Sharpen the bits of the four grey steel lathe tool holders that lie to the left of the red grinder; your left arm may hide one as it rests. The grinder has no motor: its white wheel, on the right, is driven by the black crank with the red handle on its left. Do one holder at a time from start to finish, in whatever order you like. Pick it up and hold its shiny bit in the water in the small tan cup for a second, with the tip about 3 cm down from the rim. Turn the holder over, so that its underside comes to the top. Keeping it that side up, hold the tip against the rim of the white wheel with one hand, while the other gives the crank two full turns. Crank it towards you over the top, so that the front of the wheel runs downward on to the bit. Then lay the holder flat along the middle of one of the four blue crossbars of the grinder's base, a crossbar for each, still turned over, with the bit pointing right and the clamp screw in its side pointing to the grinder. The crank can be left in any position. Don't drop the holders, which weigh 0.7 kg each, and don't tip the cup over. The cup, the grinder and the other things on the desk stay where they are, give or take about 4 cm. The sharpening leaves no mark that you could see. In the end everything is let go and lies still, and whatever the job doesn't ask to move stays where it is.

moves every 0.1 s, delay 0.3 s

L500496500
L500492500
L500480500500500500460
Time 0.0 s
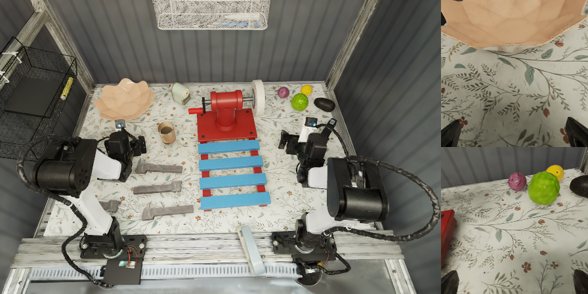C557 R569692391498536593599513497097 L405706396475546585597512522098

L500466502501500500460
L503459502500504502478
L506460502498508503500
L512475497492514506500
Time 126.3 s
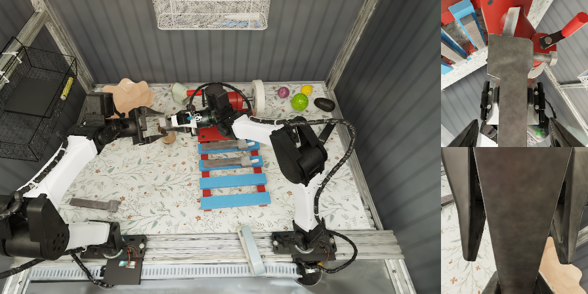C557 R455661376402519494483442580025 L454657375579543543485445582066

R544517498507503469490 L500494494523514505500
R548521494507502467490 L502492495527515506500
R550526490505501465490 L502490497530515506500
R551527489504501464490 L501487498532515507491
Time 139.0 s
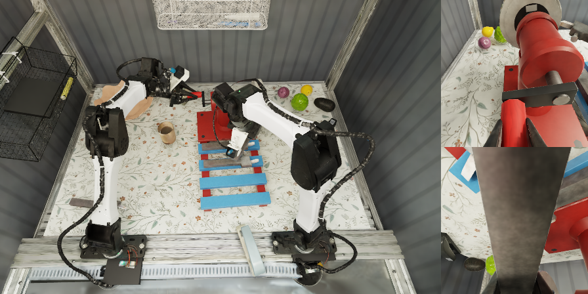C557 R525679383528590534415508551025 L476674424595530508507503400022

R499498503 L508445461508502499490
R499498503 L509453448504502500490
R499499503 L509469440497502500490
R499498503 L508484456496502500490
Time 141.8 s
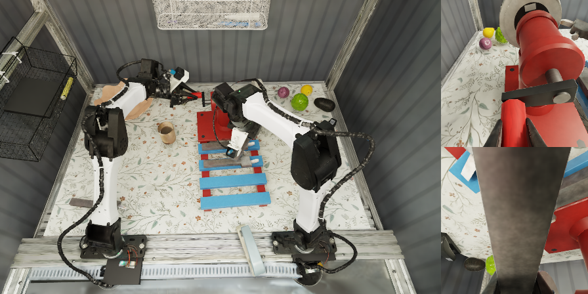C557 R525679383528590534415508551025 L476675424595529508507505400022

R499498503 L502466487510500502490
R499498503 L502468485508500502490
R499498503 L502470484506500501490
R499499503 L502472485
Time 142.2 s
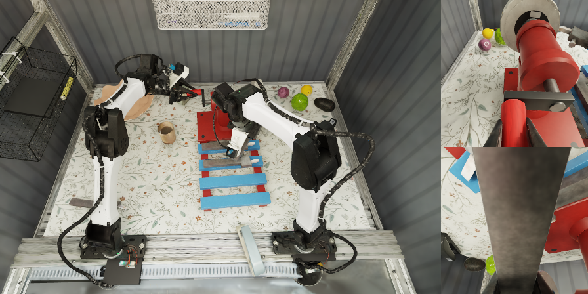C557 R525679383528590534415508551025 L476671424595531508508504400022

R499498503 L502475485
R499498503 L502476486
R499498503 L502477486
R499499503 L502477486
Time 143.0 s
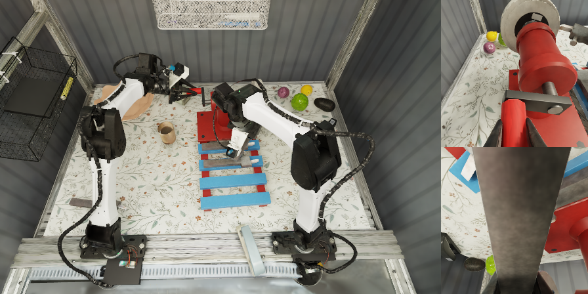C557 R525679383528590534415508551025 L477669423594531512508513401022

R499498503 L501491494
R499499503 L501495499
R499498503 L500497501
R499498503 L500497501
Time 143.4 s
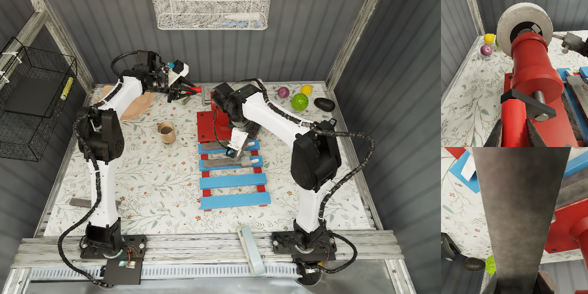C557 R525679383528590534415508551025 L477665420594532511508509401022

R499498503 L500498502
R499498503 L500498502
R499499503 L500498502
R499498503 L500498502
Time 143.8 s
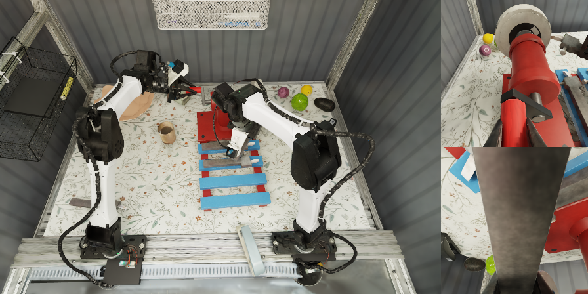C557 R525679383528590534415508551025 L477664419594532510508508401022

R499499503 L500498502
R499498503 L500498502
R499498503 L500498502
R499498503 L500498502
R499498503 L500498502
R499499503 L500498502
R499498503 L500498502
R499498503 L500498501
R500498499 L500498501
R500499496 L500498502
R500499485502502501490 L500498501502500500533
R501500474501504501490 L501498501502500500533
R499502464501511503490 L500498501501500500527
R499502456499517504490
R497505450496523506490 L494501499
R500510445492527506490 L489501498496499501500
R502513442490529506490 L476497495496499501500
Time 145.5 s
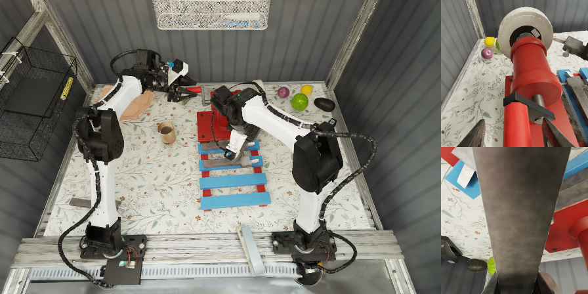C557 R523680381527589536417503555025 L477663420595531511507513401054

R503515440488530506490 L464494493495499501500
R506513446487523504490 L465496494495498501500
R505514445487524504490 L461498489492494500500
R505515443486526504490 L462503482488491500500
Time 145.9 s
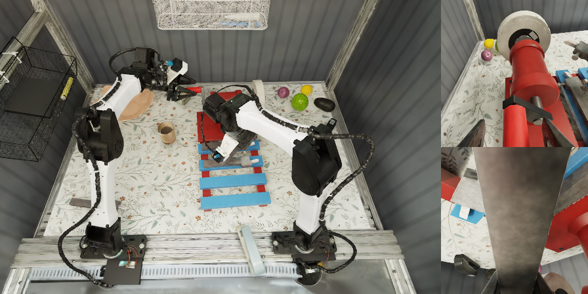C557 R518681375526590534431493572024 L475661419595531510506514401054

R507514447486521502490 L472505482488493500500
R505514443485522502490 L474509483487488499500
R505515441485524503490 L477517481483483498500
R504522438484528504490 L477525475478478498500
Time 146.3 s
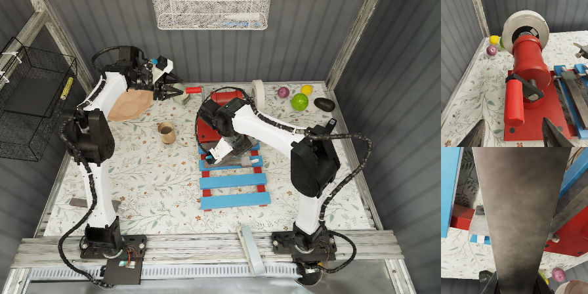C557 R515684369525593528448489584024 L464657417594531515511513401054

R504527436483530505490 L475521482481474500500
R505528442485528504490 L473519487482472501500
R505526448486525504490 L472521488482471501500
R507517456487518502490 L471525488481471501500
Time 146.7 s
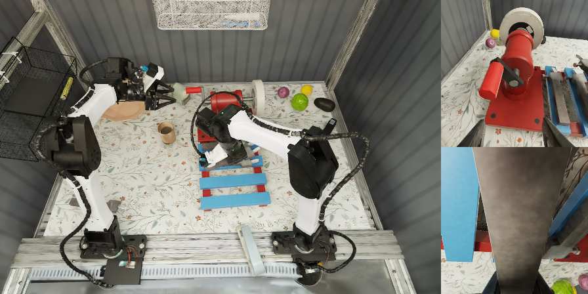C557 R513689361523595520466488593024 L458659407592531522524498403054

R508510462488512501490 L470528487480470500500
R510504465488508499490 L470529487480470500500
R512503465488506498490 L469529486479469500500
R514503463487504497490 L469529485479469501500
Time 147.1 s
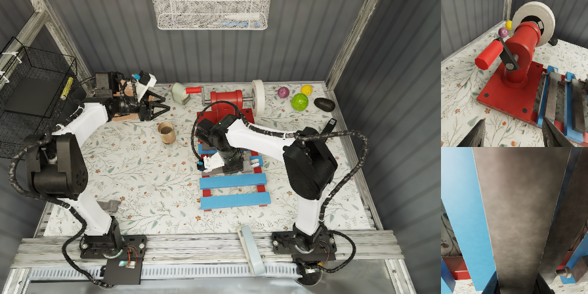C557 R511696356520597514485489598025 L453661399586535537544485412054

R515503463487504496490 L468530484479469501500
R514501466488503496490 L467531483479469501500
R512497473490502497490 L467533482478469500500
R510496482492501497490 L466535480477468500500
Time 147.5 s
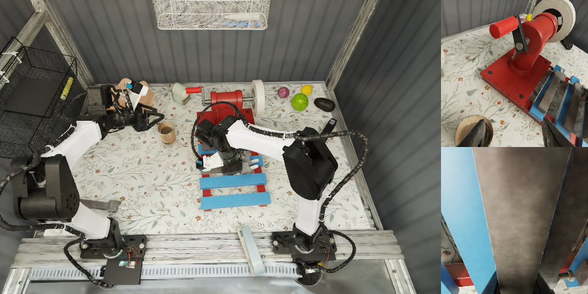C557 R510697355519597512489490599025 L447664391576541550563472428054

R509497488494500497490 L466538477476468500500
R508500492496500497490 L466539475475468500500
R505501496498500497490 L466540474475468500500
R503501499 L465541473474468500500
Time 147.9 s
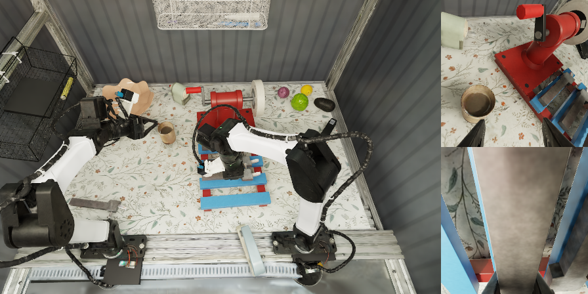C557 R512696349519598505491496600025 L440667385563548561578463449054

R502501500 L465542471474468500500
L464542470474468500500
L465542468474468500500
L465542467474468501500
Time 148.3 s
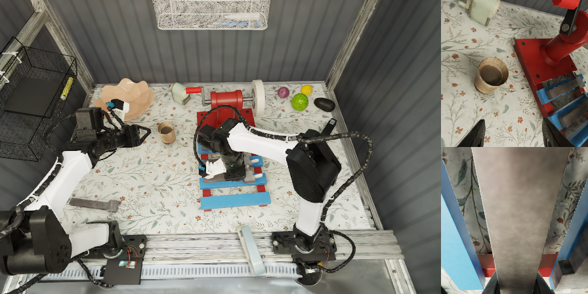C557 R513696347521598503491499600025 L434670377549557566586456475054

L465542465474468501500
L464542464473468501500
L465542463473468501500
L465542462473468501500
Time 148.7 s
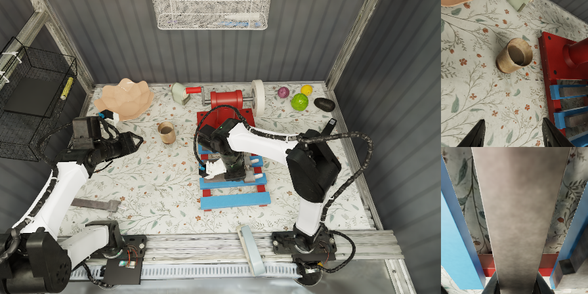C557 R513696347521598502491499600025 L427675370534567567588453503054

L465541460473468501500
L465541458473468501500
L466540457473469501500
L467539456473469501500
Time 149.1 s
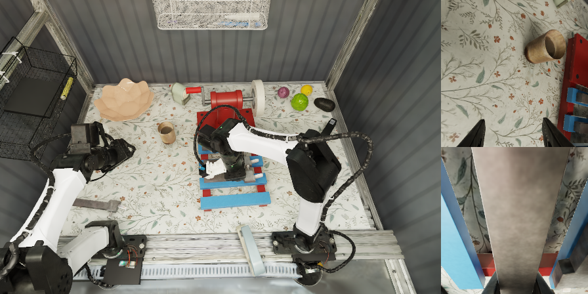C557 R513696347521598503491499600025 L420680362520577561583454531054

L468538455473469501500
L469537454473470502500
L469536452473470502500
L470535451473470502500
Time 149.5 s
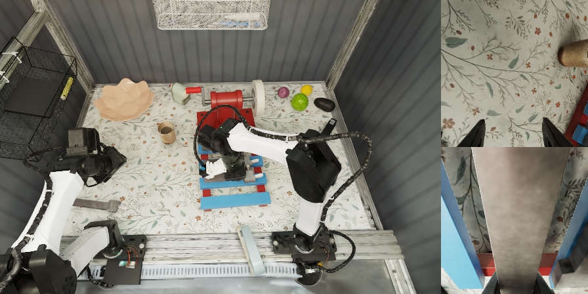C557 R514696347522598503491499600025 L413685354508586551570459558054

L471535451473471501500
L478531459476478502500
L481529460477480502500
L483527462478482502500
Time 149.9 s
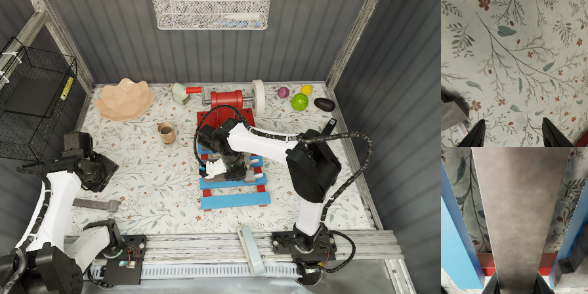C557 R514696347522598503491499600025 L406689346499592538552468579054

L482526462478482501500
L484524464479484501500
L487523465480486501500
L490521467481487502500
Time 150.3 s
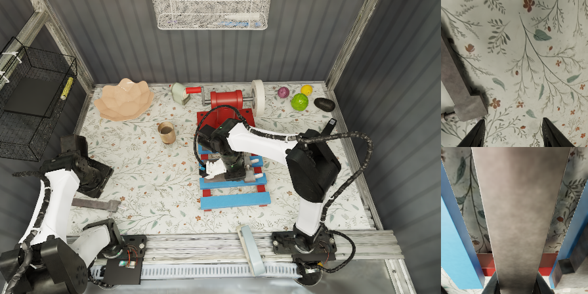C557 R514696347522598503491499600025 L401693341495596528538476589054

L490521467481487502500
L490521467480487501500
L491520467480488501500
L492519468481489501500
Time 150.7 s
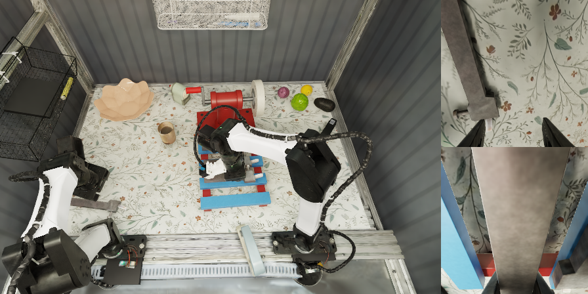C557 R514696347522598503491499600025 L398695338493597522529481594054

L493517470482490501500
L494516472484492501500
L495515473484493502500
L496514474485494502500
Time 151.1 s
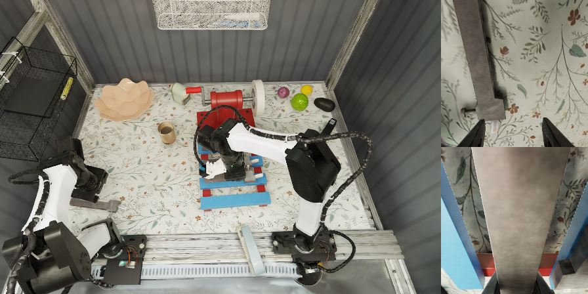C557 R514696347522598503491499600025 L397696335493598516522486596054

L496514474485495502500
L496514475485495501500
L497512477487496501500
L497507484492497501500
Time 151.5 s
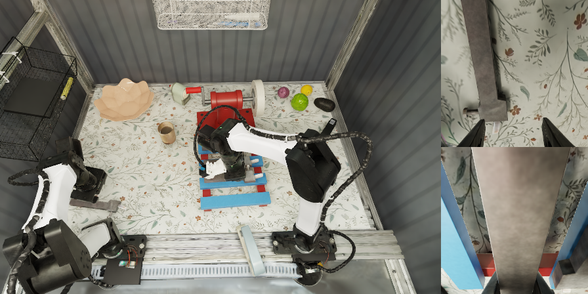C557 R514696347522598503491499600025 L396697334492599514519488597054

L498503491496499502500
L499501496
hold
hold
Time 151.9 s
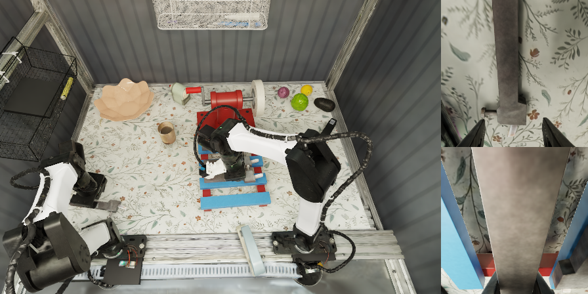C557 R514696347522598503491499600025 L396700329492600503516498599054

hold
hold
hold
R500501500
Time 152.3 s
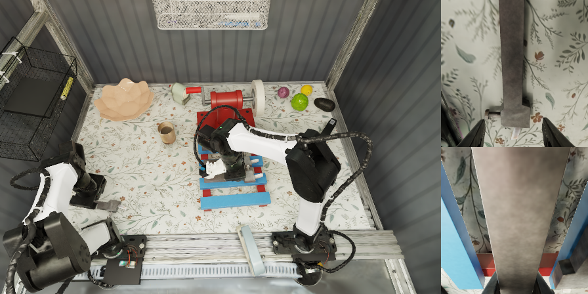C557 R514696347522598503491499600025 L395700328490599502516500599054

R500503500
R500507500
R500511500
R500512499
R501513499
R501512499
